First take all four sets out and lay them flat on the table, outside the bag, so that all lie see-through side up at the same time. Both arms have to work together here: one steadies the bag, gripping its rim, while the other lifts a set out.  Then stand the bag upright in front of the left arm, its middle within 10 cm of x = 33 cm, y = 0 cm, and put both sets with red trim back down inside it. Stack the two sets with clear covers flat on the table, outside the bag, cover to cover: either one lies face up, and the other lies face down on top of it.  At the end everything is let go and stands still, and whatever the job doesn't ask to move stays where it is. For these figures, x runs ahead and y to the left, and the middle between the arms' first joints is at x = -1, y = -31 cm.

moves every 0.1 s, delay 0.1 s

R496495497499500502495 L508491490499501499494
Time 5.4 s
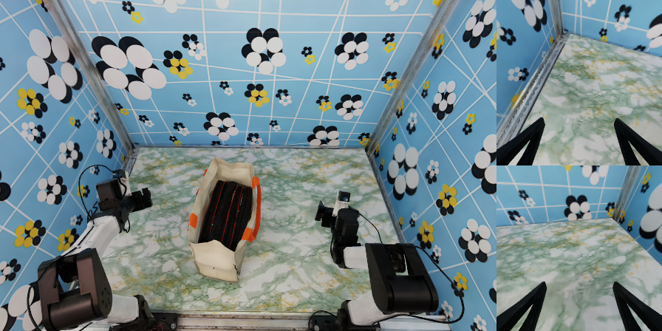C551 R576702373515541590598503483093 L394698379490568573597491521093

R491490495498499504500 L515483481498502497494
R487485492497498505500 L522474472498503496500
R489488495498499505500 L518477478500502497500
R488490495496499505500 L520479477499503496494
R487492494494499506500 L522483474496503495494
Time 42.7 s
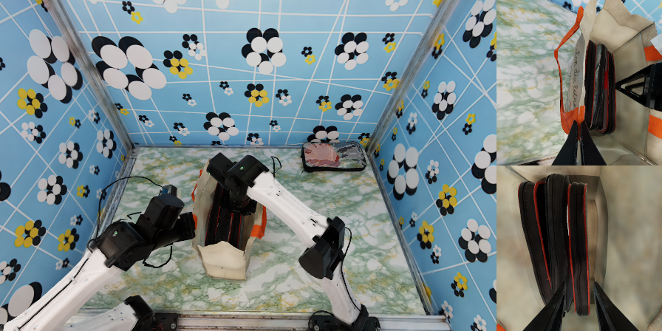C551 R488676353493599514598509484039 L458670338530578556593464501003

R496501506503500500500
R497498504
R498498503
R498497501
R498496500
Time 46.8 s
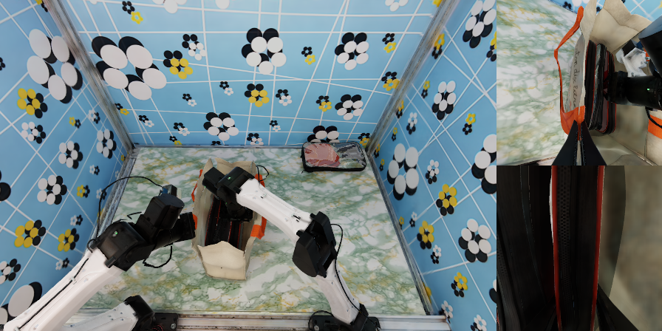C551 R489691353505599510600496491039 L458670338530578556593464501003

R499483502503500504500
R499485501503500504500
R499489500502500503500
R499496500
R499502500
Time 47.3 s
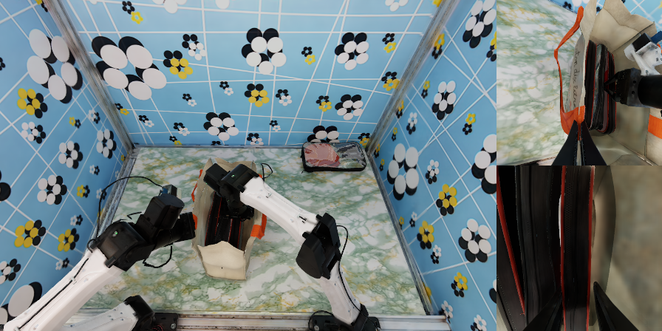C551 R489685354501599514600500491039 L458670338530578556593464501003

R498504500
R498504500
R498509500498500499500
R497514499498500498500
R495519498497500498500
R494524497496500498500
R495524497496500497500
R497523496496500497500
R497519496496500498500
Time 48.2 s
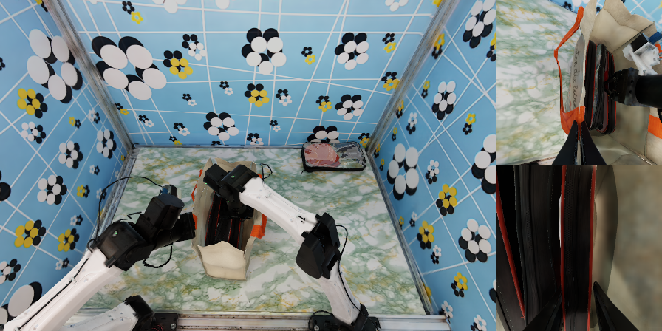C551 R488687354502599513600500491039 L458670338530578556593464501003

R498517496496500498500
R498515496496500498460
R498515495496500498460
R498514496497500498472
R499513497497500498474
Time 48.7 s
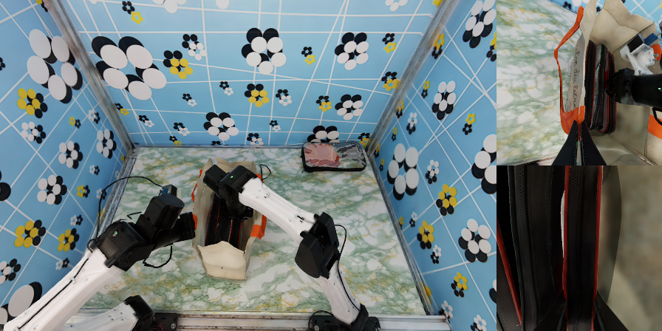C551 R488688354502599513600500491026 L458670338530578556593464501003

R500512497497500498474
R500512497497500498475
R500512497497500498490
R504496496498500501490
R508479495499500504490
R513460494500500508490
R517442493501500513490
R524420492503500520490
R521424491504499518490
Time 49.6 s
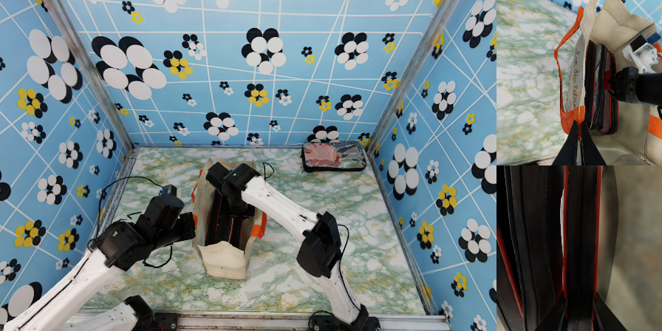C551 R491684354497600509599504488025 L458670338530578556593463502003

R522413492508498522490
R522410492509498525490
R517426494508498521490
R522417496510499524490
R515431497511499519490
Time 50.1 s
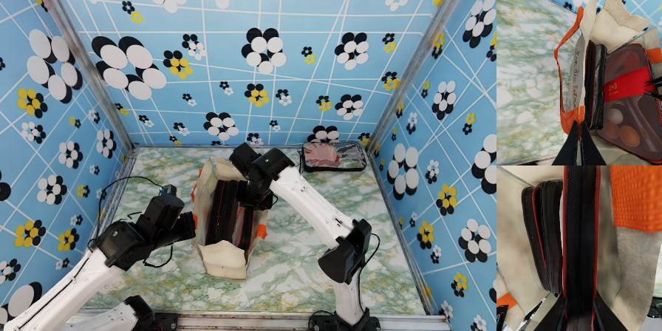C551 R498666352478597508596523487027 L458670338530577556593463502003

R518421497512500524490
R523411496513500529490
R519420497513500526490
R523419495514500528490
R522423492514499530490
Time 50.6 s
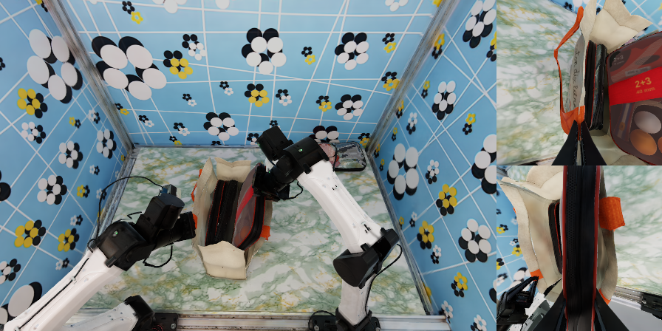C551 R506651353459590512589543484028 L458670338529577556593463502003

R527432492513499533490
R530440492514499535490
R530446494516499536490
R529448497518500536490
R531451506520507530490
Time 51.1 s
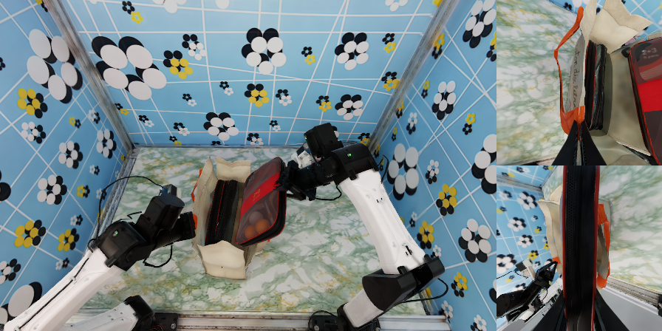C551 R521644351432572514568570478028 L458670338529578556593464502003

R534453514521513524490
R524456515520512516490
R527458522519517511490
R532462527518522507490
R539466534518527506490
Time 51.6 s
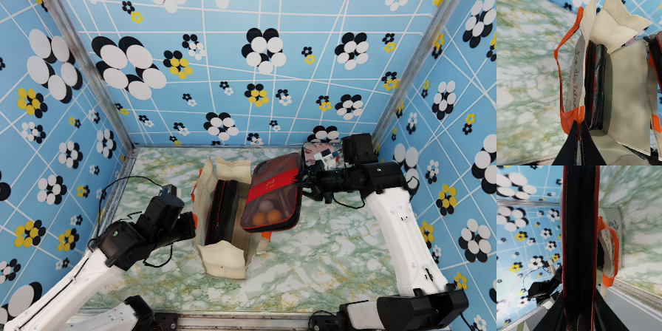C551 R530640354422556527549582472028 L458670338529577556593464502003

R544467540518531505490
R542472550517533502490
R539478558516534501490
R525473550517526501490
R513467550520520502490
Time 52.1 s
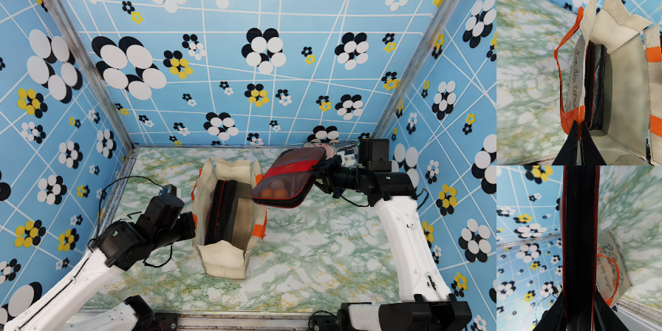C551 R543644366435555552535583456028 L458670338529577556593464502003

R508463553522518501490
R505466559522518500490
R506467550522516498490
R511468552521519497490
R516466556522522495490
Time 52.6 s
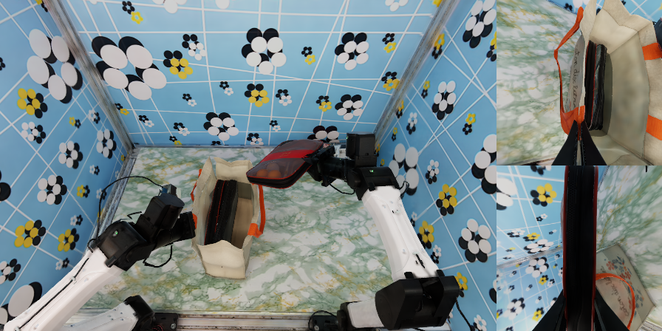C551 R540646379439552560526585454028 L458670338529577556593464502003

R518467563523524495490
R518462555523521495490
R517457553523521495490
R510450550524519497490
R501434539527512500490
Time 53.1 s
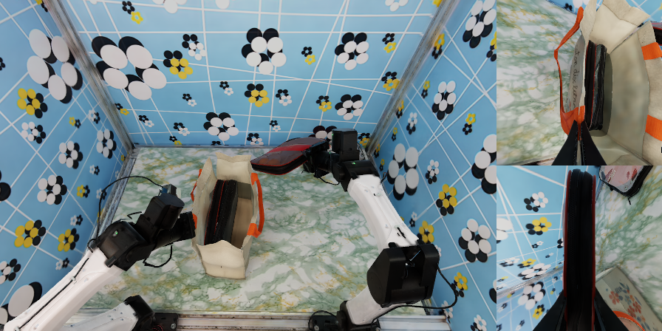C551 R546660396460560570522580444027 L458670338529577556593464502003

R498421528529507503490
R498413517530503504490
R498411514530501504490
R497413513529500504490
R496415511528500504490
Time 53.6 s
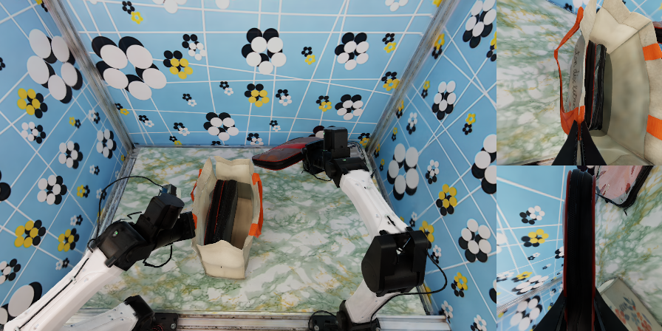C551 R546660400465559573521581445027 L458670338529577556593464502003

R497419510527500504490
R497433522525504504490
R497451523520505503490
R497475536515509502490
R498498546509512502490
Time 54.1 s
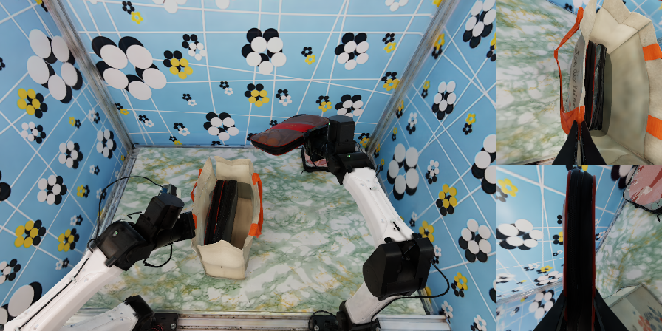C551 R545641404466541585517591463027 L458670338529577556593464502003

R499514556506515502490
R501517547504513501490
R500521540505513501490
R499519536507514501490
R496519540510515502490
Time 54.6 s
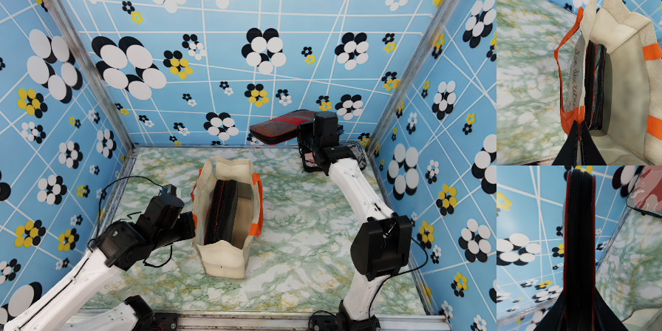C551 R543650417478542588512591459027 L458670338529577556593464502003

R496515535510512502490
R497521528509511502490
R497524522509511501490
R495530520509511501490
R496533517507509501490
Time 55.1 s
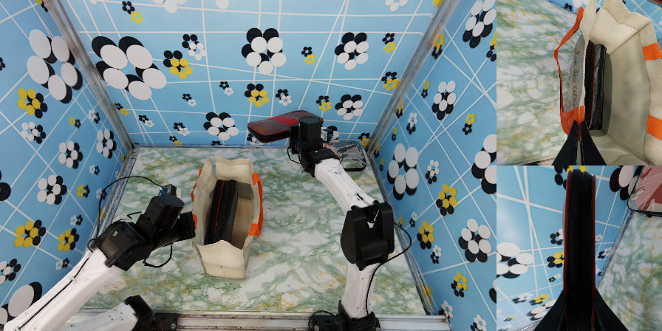C551 R539658425487537592507593464027 L458670338529577556593464502003

R495544516504509501490
R496548515504510500490
R495550515505511500490
R497541512505509500490
R496542511505509500490
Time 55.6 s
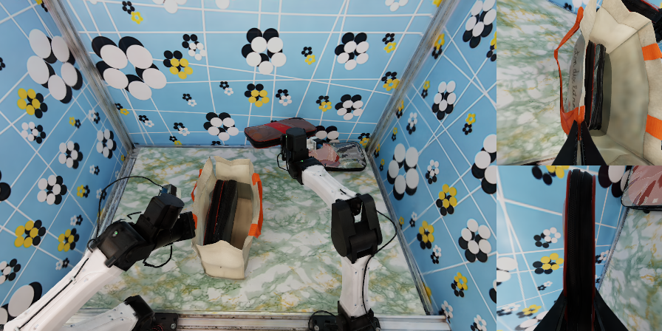C551 R535674428494537593505593463027 L458670338529577556593464502003

R497541511506510501490
R496544512507511501490
R498541509505510500490
R498545507504510500490
R499546507504510500490
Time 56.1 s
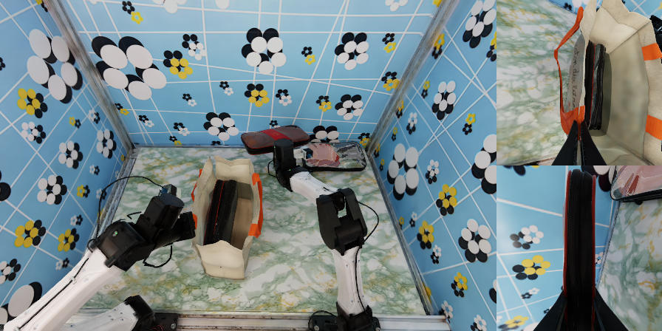C551 R530687431500536593503593464027 L458670338529577556593464502003

R498549509505511500490
R500542507504510500490
R501540507503509500490
R503534508504508501490
R504525509506509501490
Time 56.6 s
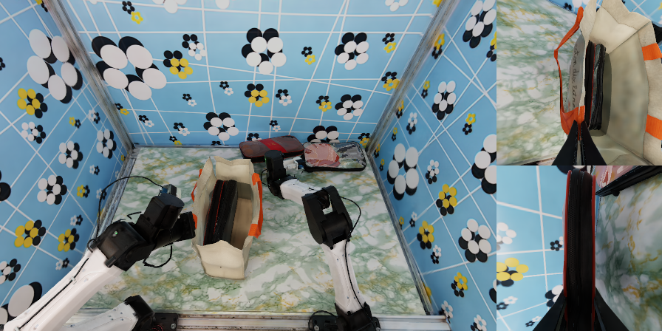C551 R527704432506537593502593463028 L458670338529577556593463502003

R503519508507508501490
R502516507506507501490
R504514506505505501490
R506516506504504501490
R506518505503503501490
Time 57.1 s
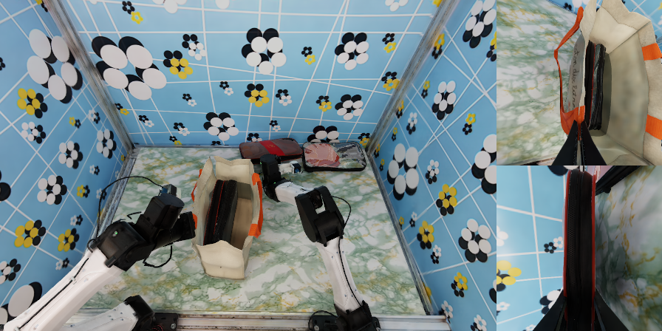C551 R526707433511533594500594467027 L458670338529577556593463502003

R506520505502502501490
R505522505
R505525505
R505526505
R506525505
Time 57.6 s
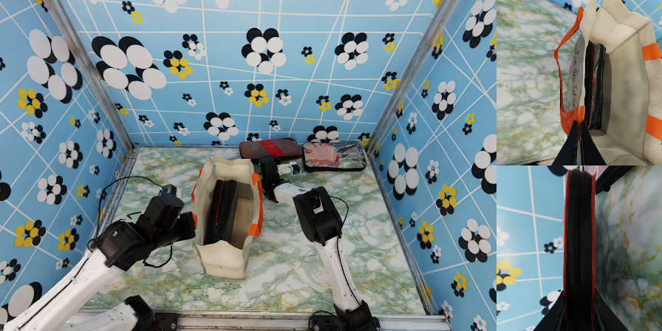C551 R525708433512531594499595469027 L458670338529577556593463502003

R507524505
R507524504
R507524504
R508524504
R508524504
R508524504
R508524504
R508522504
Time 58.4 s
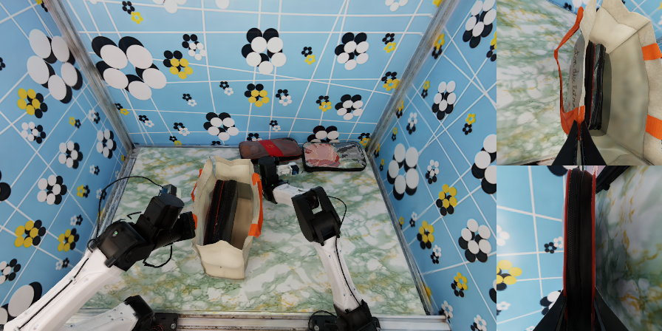C551 R525708433513529595499596471028 L458670338529577556593463502003

R509521503
R509521503
R509521503
R509521503
R509521503
R509521503
R509521503
R509521503
R509521503
R500500500500500500490
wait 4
R506504499499502500490
R509507497498504500490
R512509496497505499490
R511510496497505499490
R512513496497505499490
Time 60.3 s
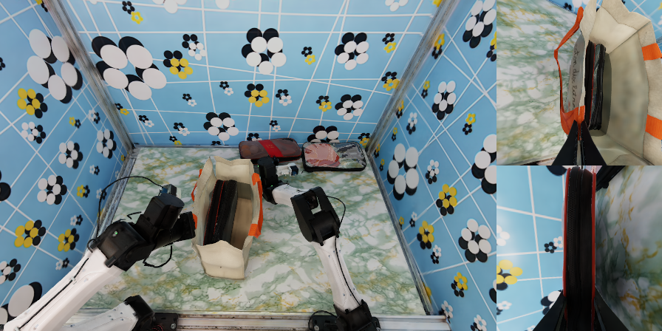C551 R524708433513529595497596471028 L458670338529577556593463502003

R512515496497505498490
R513518496497505498490
R513521496497504498490
R514522496497504498490
R514522496497504498490
R513522496497504498490
R513522496497504498490
R513522496497504498490
R513521495497504497490
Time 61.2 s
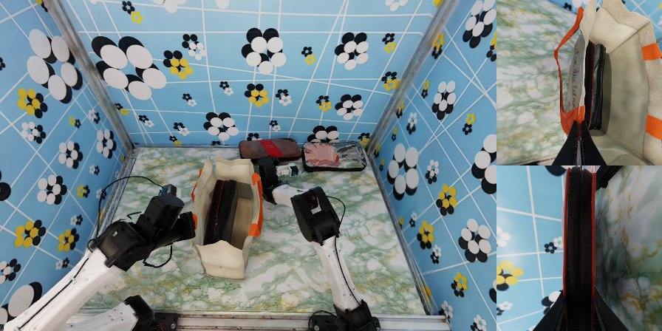C551 R524709433513528595496596472028 L458670338529577556593463502003

R513520496496504497490
R511517497496504497490
R507506498498503498490
R504505496497502499490
R503505496497502499490
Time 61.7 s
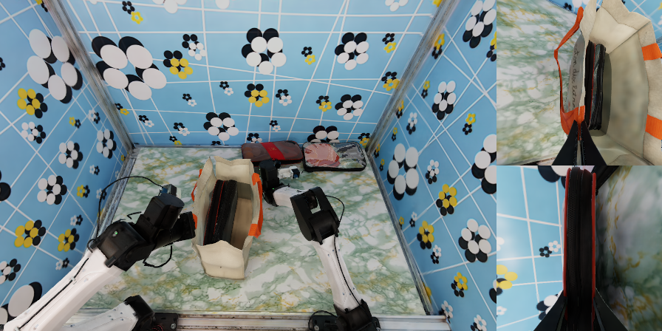C551 R527713433515529595497596472026 L458670338529577556593463502003

R503505496497502499490
R503504497497502498490
R503504497497502498490
R503504497497502498490
R503504497497502498490
R502504497497502498490
R502504497498502498490
R502503497498501498490
R502503497
R502504498
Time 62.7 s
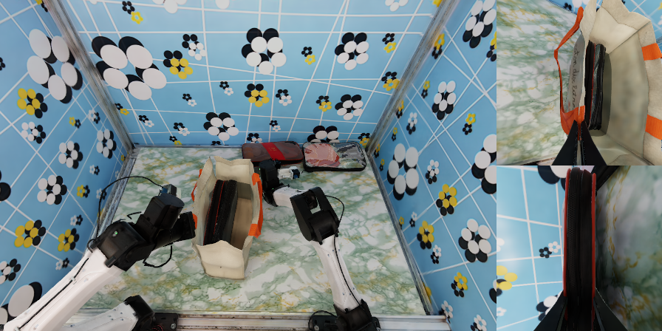C551 R527713433516529594497596471026 L458670338529577556593463502003

R502503498
R501503498
R501502498
R501503498
R501503499
R500503499
R500503499
R500503499
R500503499
R500503500
R500504499498500500536
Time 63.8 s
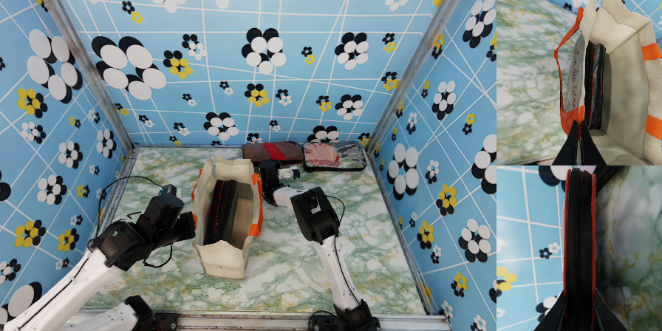C551 R527713432517529594497596471026 L458670338529577556593463502003

R499506499496500500536
R498504496491499501530
R490491500491496504500
R488491486491495504500
R486490474493494504500
